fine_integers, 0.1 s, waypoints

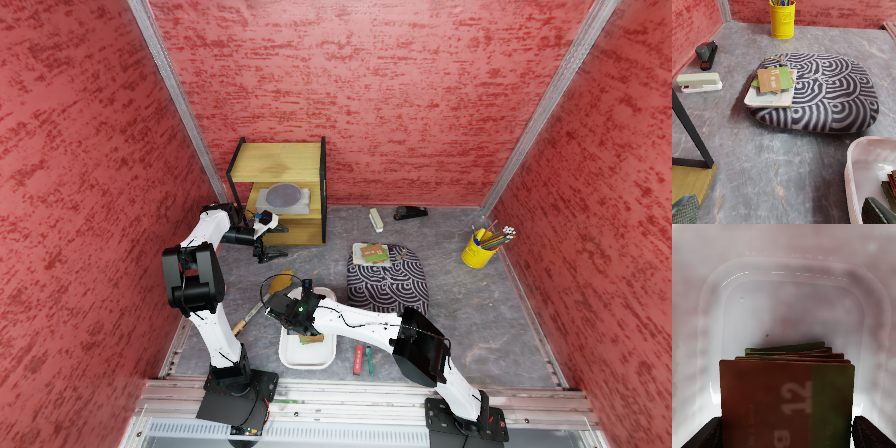R 176 140 70, 34 9 -94, 22 -98 -1, 67. L 362 249 205, 22 -91 -36, -97 -23 -1, 87. Camera -118 13 883, 64 10 -76, 14 -99 -1
17552,14027,6970,-30244,-3288,-5441,6715,36225,24882,20505,16726,-13321,11555,8680

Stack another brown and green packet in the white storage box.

17488,13942,6935,-30343,-3288,-5360,5896,36212,24845,20534,16686,-13294,11579,8722
